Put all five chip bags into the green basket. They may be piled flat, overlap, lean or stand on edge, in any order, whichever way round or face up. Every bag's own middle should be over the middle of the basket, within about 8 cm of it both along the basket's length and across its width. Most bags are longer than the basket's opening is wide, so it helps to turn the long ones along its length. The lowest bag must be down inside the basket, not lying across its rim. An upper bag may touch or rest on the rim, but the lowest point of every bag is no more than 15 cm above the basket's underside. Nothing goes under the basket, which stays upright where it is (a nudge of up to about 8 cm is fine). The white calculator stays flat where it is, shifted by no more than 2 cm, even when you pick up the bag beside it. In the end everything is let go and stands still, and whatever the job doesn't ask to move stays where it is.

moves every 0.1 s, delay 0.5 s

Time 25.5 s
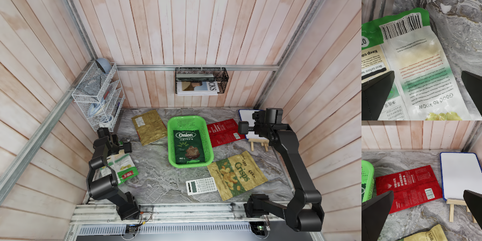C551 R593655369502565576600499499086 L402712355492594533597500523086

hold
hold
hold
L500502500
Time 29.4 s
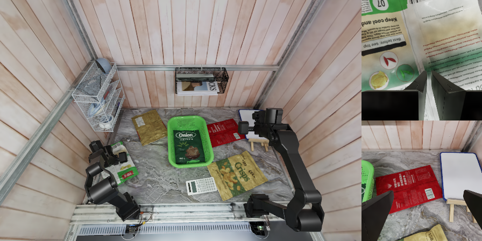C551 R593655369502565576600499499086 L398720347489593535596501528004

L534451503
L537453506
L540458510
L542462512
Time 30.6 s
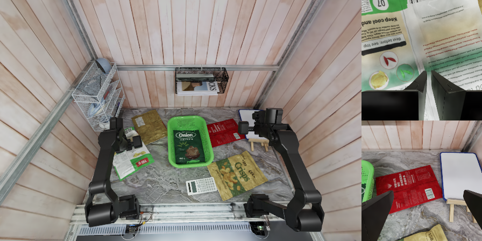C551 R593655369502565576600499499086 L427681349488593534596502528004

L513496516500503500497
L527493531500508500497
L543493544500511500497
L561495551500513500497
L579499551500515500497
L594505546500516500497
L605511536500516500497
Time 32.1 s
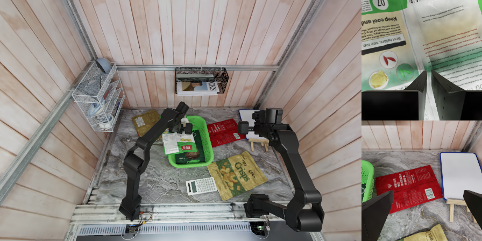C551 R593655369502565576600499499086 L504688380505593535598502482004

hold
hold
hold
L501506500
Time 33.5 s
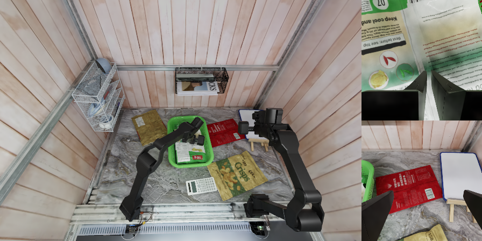C551 R593655369502565576600499499086 L514713378506593536598503478004

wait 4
L499500500500500500523
L499500500500500500523
L499486501500500500520
L498473502
L486458509504493499540
L474453515508486500540
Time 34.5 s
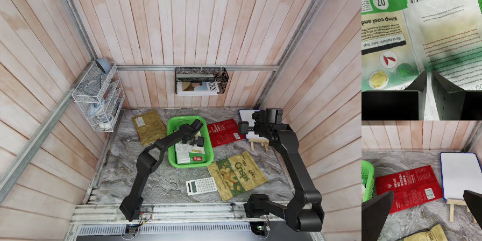C551 R593655369502565576600499499086 L514713378505593536598502479007

L463457521510482500540
L459464524511482500525
L456467525509484499511
L456466525508487500500
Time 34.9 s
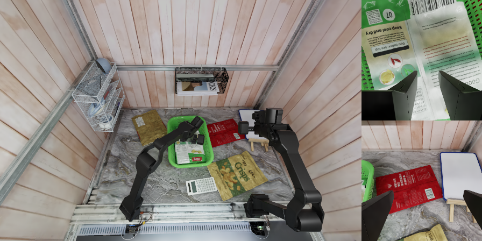C551 R593655369502565576600499499086 L513704379505593537598503481040

L457466525505493500500
L457466524
L456467524
L457468524
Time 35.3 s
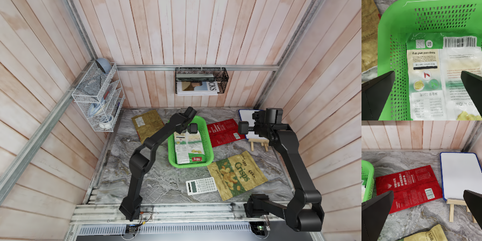C551 R593655369502565576600499499086 L495687391493586551600503509086

L474481515
L492495504
L503502499
L501502500
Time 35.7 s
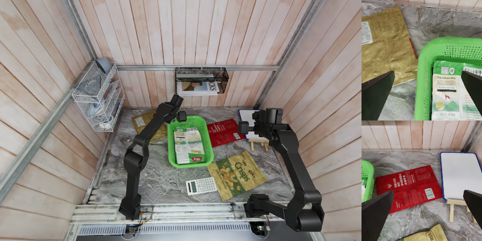C551 R593655369502565576600499499086 L480674400491584553599502513086

hold
hold
hold
hold
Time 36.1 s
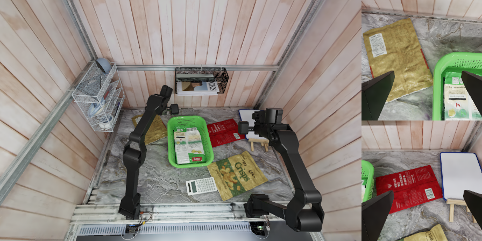C551 R593655369502565576600499499086 L474670403491584553599503512086

L493512508498500500500
L473545527493500500500
L445582543488500500500
L426606543485500499500
L426601530487500497500
L448570515492500497500
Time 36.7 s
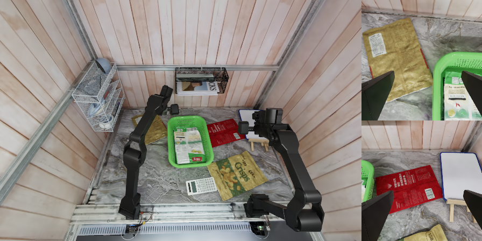C551 R593655369502565576600499499086 L473671404491585553599502513086

L479529505
L498505501
L502498500
hold
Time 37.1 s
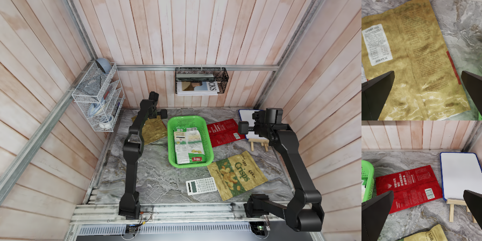C551 R593655369502565576600499499086 L447709419493593536599503513086

hold
hold
hold
hold
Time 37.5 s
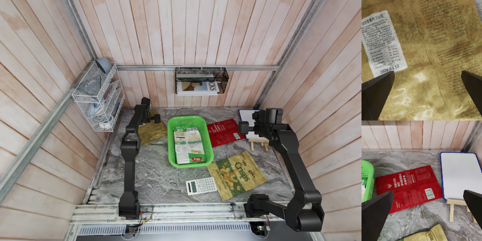C551 R593655369502565576600499499086 L442716420494594534599502512086

L500502500
L500504500
L500504500
L500504500
L500504500
L500505500
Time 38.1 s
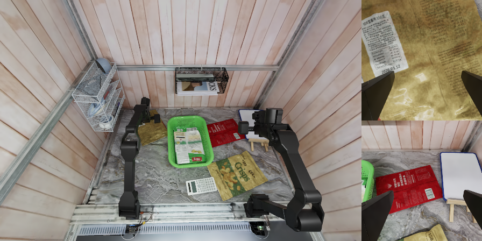C551 R593655369502565576600499499086 L442716420494594534599501512086

L500505500
L500505500
L500505500
L499505500
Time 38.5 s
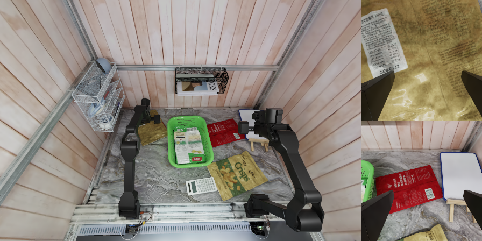C551 R593655369502565576600499499086 L442718420494594534599501512086

L500505500
L500505500
L500506500
L500505500
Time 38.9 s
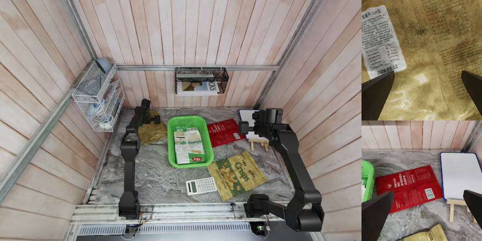C551 R593655369502565576600499499086 L442720420494594534599501512086

L500500500
L500500500
hold
L499502499
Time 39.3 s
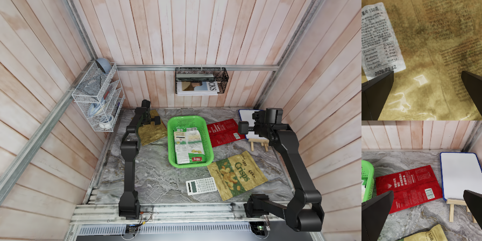C551 R593655369502565576600499499086 L442721420494594534599501512086

hold
hold
L500501500500500500460
L500502500500500500460
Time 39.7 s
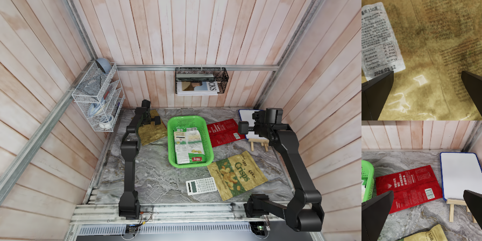C551 R593655369502565576600499499086 L442721420495594534599501512086

L500501500500500500460
L499501499500500500460
L500502499500500500471
L499502500500500500485
hold
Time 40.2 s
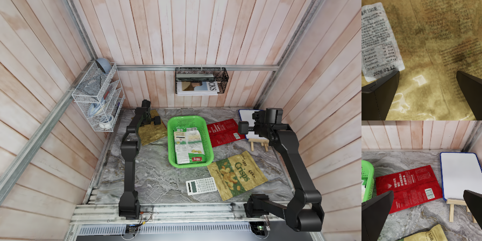C551 R593655369502565576600499499086 L442721421495594535599501512051

hold
hold
hold
L500490495
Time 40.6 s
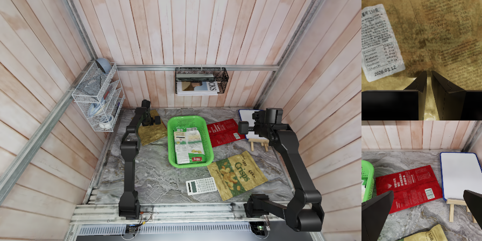C551 R593655369502565576600499499086 L442720421495593535599501512004

L499479490
L499468484500507500497
L501461482501514500497
L508457478501517500497
L514454476501516500497
L523452476501513500497
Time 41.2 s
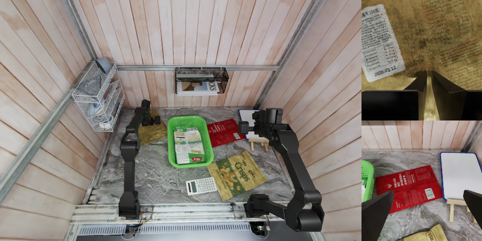C551 R593655369502565576600499499086 L441718418495594533599501513004

L527451477501510500497
L518470487501506500497
L506488496
hold
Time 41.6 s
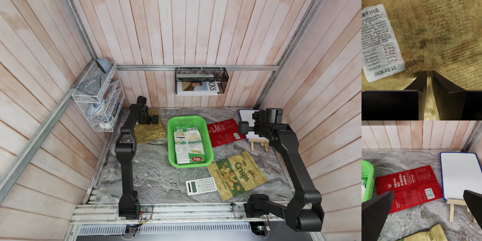C551 R593655369502565576600499499086 L443702410501594534600501493004

hold
L501498501
L501498501
hold
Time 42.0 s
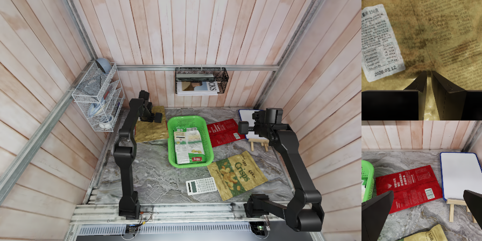C551 R593655369502565576600499499086 L450690404505594534599501484004

hold
hold
hold
hold
L508500499
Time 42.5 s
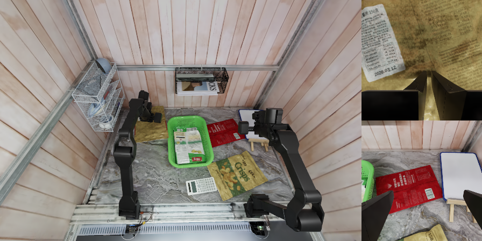C551 R593655369502565576600499499086 L450690405505594535599501484004

L528501497499500500497
L556502492
L578502485499502500497
L591503476
L594503468500502500497
L588502461
L576502460501502500497
L558501465
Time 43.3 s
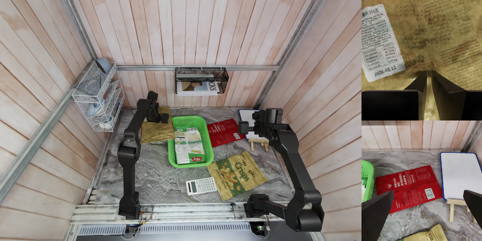C551 R593655369502565576600499499086 L470690401505594534598501482004

L535501477
L514501491
L502500499
hold
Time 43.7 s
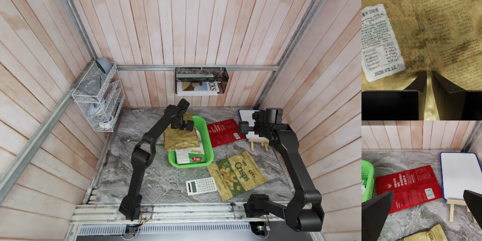C551 R593655369502565576600499499086 L505691386506594534598502479004

hold
hold
hold
L501512502
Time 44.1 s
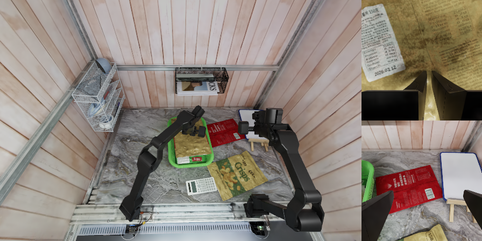C551 R593655369502565576600499499086 L514691381506594535598502479004

L502537504
L502556502
L500549500
L499524499
L501503500
L501498500
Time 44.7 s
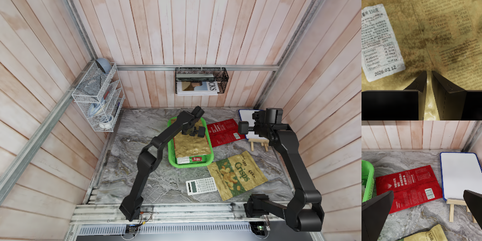C551 R593655369502565576600499499086 L514696381505594535598502479004

hold
hold
hold
L500499500501500500523
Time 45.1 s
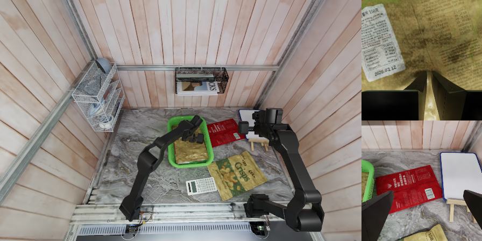C551 R593655369502565576600499499086 L514709381505594535598502479004

L500499500501500500523
L499486500500500500519
L497473499
L485459495508501498540
L474453490517502496540
L463456487520503495540
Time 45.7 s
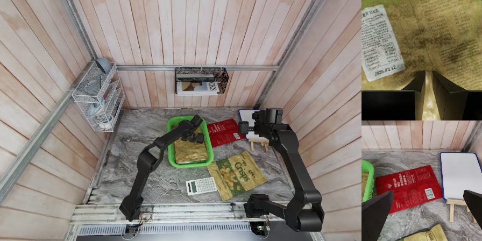C551 R593655369502565576600499499086 L514709381505593536598502479028

L457462485519503496525
L453467483511501498512
L454468482504500499500
L454467481
